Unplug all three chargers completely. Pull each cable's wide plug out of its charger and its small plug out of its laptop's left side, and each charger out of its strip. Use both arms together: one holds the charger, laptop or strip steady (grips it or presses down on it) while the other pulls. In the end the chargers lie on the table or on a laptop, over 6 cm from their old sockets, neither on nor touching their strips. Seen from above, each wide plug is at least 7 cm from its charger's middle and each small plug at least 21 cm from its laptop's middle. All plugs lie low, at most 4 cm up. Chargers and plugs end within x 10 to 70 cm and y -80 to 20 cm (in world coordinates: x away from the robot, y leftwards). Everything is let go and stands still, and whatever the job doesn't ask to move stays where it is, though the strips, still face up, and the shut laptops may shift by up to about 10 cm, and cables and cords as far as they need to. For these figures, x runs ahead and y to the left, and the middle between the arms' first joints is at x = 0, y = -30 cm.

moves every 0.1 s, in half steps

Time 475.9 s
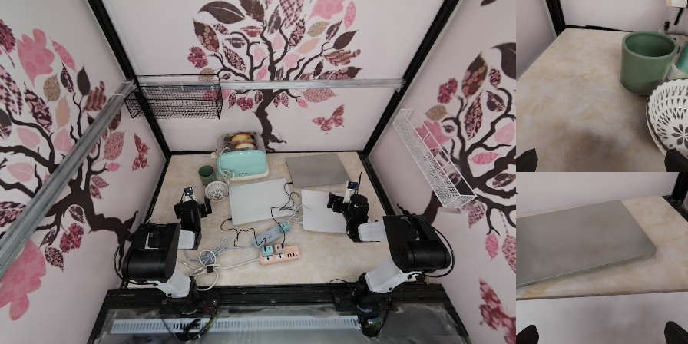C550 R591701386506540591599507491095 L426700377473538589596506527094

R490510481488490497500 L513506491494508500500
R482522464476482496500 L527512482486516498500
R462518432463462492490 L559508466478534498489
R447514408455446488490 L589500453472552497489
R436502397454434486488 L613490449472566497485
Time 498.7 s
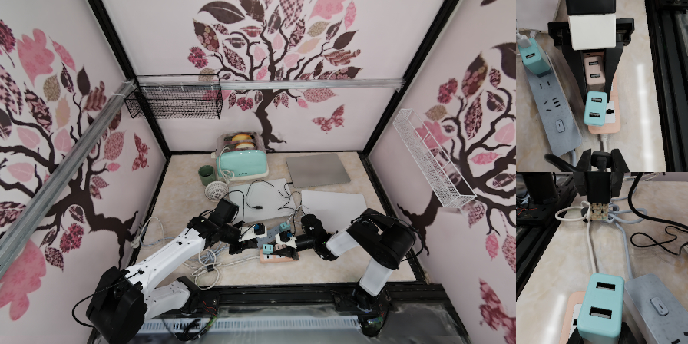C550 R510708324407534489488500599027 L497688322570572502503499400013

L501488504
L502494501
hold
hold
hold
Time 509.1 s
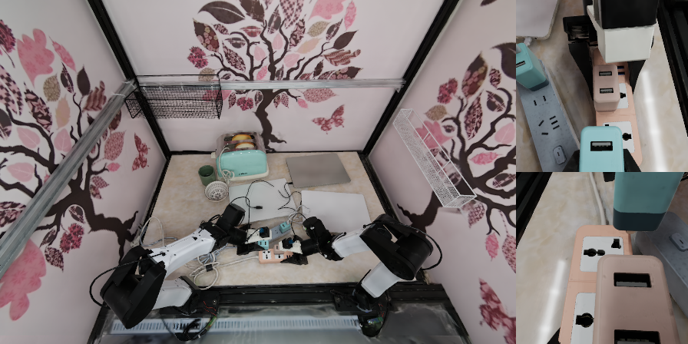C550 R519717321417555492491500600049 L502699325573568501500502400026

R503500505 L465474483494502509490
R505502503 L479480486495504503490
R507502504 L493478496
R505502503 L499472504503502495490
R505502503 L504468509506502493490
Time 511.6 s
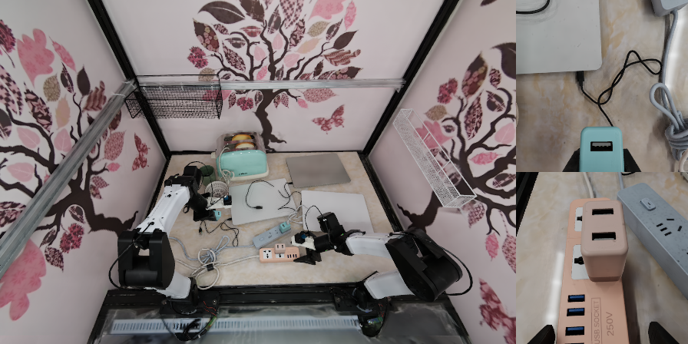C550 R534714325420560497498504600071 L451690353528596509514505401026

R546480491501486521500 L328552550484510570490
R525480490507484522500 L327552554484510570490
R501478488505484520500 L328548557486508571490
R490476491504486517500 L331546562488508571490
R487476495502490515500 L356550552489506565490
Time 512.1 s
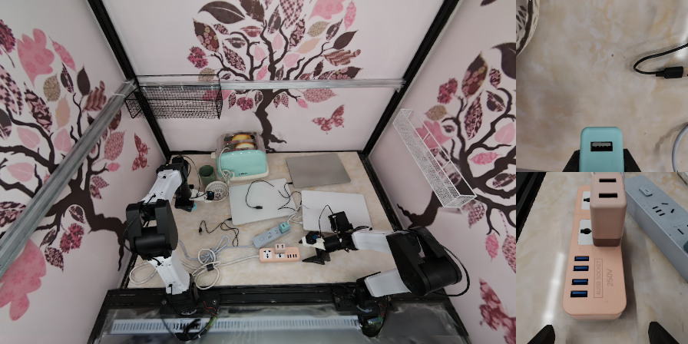C550 R541714324417556495494501600071 L421699368491599505510506401026

R486478496501494513500 L380556539490504562490
R486478498501496513500 L421564517488502553490
R486478498499496512500 L450568501488500545490
R488480499499498510500 L470566482484500537490
R491484502500498508500 L483562469480500530490
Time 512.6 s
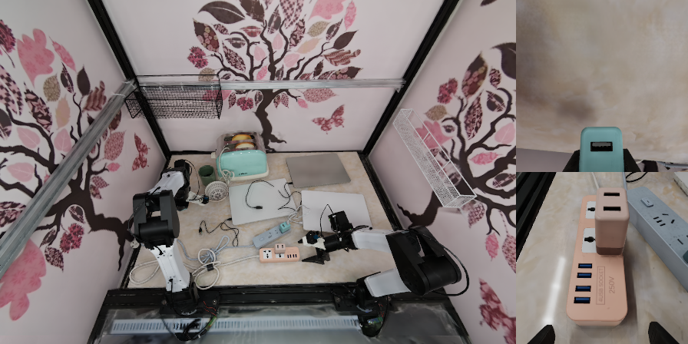C550 R540712324415553493492500600071 L410709372468595504507506400026

R494490500 L491544473484500523490
R497494503 L491530477487498517490
L491522479488496513490
L493520478487496511490
L494520476487498509490
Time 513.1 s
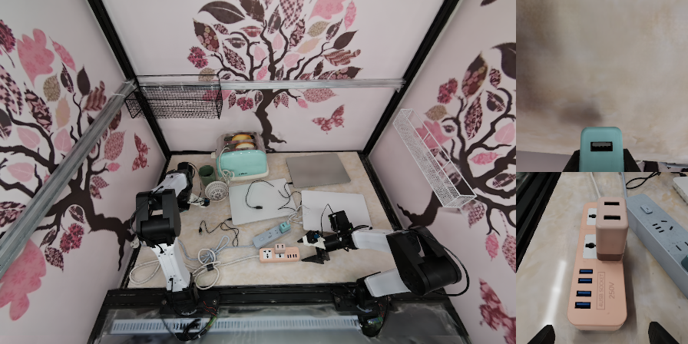C550 R539711324414551493492500600071 L409711372463593503507506400026

L496520476487498509490
L498518477488498507490
L499514481490498506490
L500506485493500502490
L499502489
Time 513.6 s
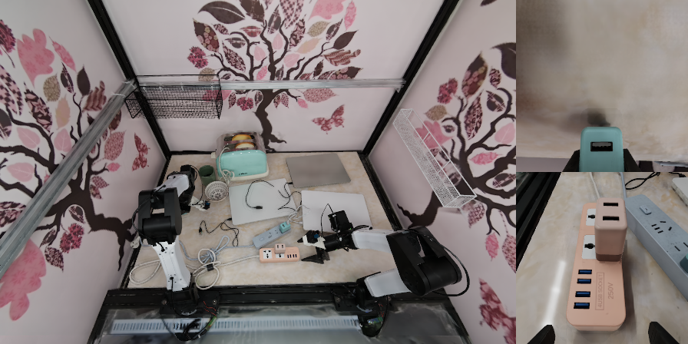C550 R539711324414551493492500600071 L409713370460592498508501400026

L500498494
hold
hold
hold
hold
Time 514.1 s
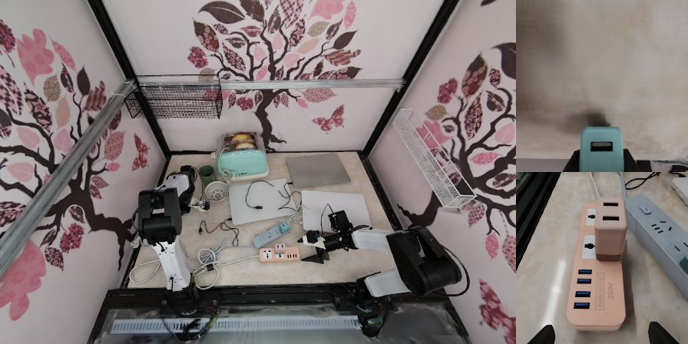C550 R539711324414551493492500600071 L409714369460591497508500400026

hold
L499498502500500500524
L499498502500500500524
L499498502500500500521
hold
hold
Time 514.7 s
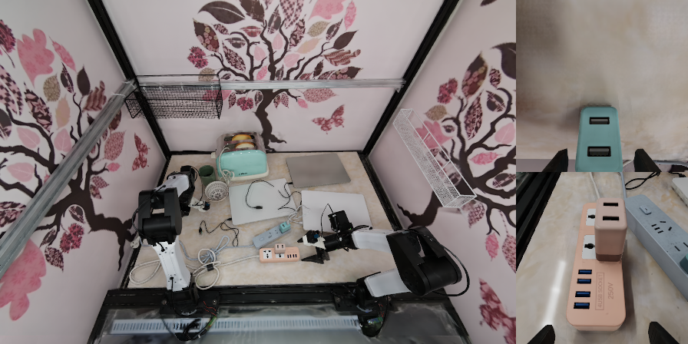C550 R539711324414551493492500600071 L409714369460592497508500400048

L499498504
L505486497499500496500
L509474488496500491500
L524440486495500480500
L541410486498500468500
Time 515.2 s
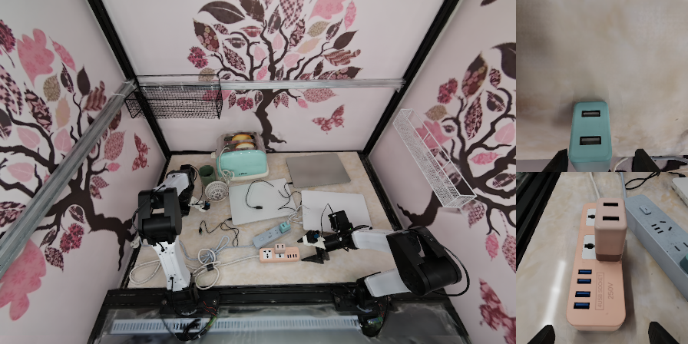C550 R539711324414551493492500600071 L410710368463593494507496400048

L578404477507500456500
L611414461512498447500
L649440437507498440500
L674462427505498433500
L688474419502498430500
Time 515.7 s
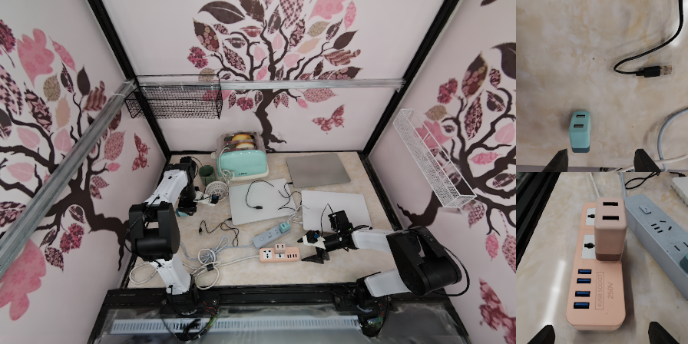C550 R539711324414551493492500600071 L431696361491600501505501400048

L688472419502496428500
L688466429508494428500
L687466439511494426500
L687472447513494425500
L689476456516494423500
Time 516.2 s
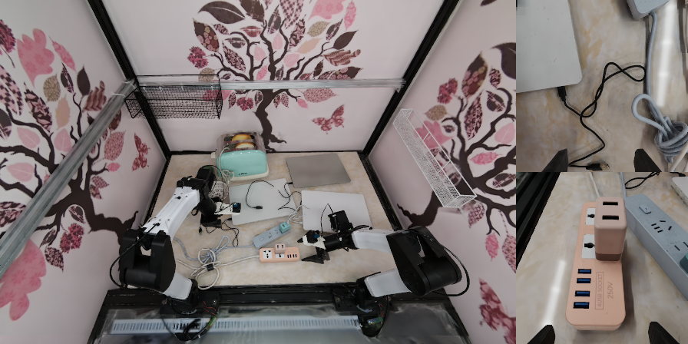C550 R539711324414551493492500600071 L464692346529596504504503400048

L691480457516496423500
L692478459516498423500
L691476457514498423500
L688472454512498422500
L663488453503494435500
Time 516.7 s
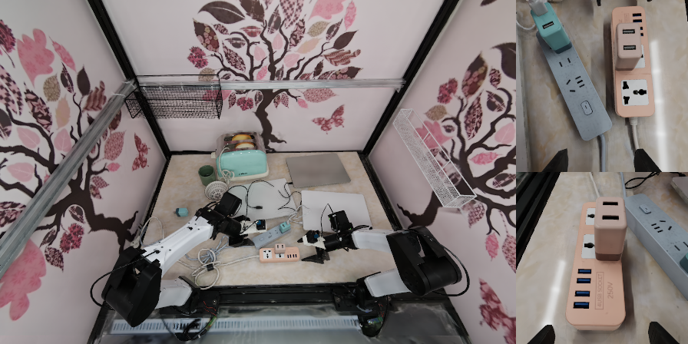C550 R539711324414551493492500600071 L496696330560579505501505400048

L639500458495494447500
L596508480493490463500
L564516494493492478500
L539504508496492483500
L526494511502494486500
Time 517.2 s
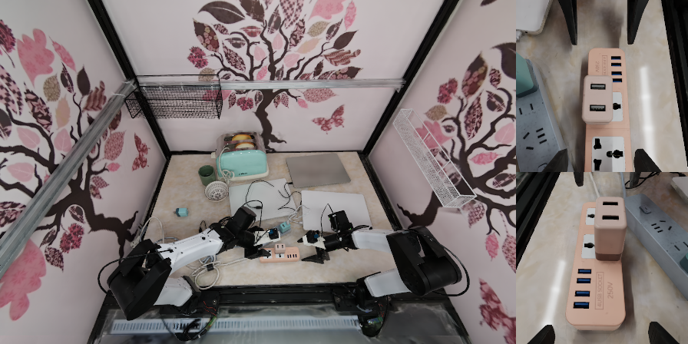C550 R539711324414551493492500600071 L509701324569572503505499400048

L520488509504498486500
L517488505505500489500
L514490504504500491500
L512492501503500490500
L510492503502502492500
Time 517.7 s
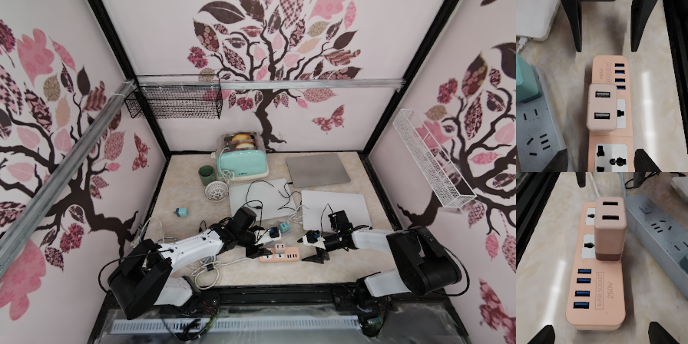C550 R539711324414551493492500600071 L510701325571570505507499400048

L508492502502502494500
L508492500
L504496499
L502498499
hold
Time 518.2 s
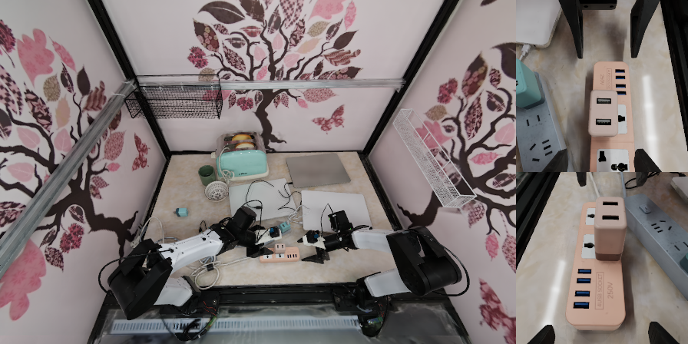C550 R539711324414551493492500600071 L511700325573568505506500400048

hold
hold
hold
R494502498 L506506502
R488506497 L512510501
R476516496500502500500 L522518502
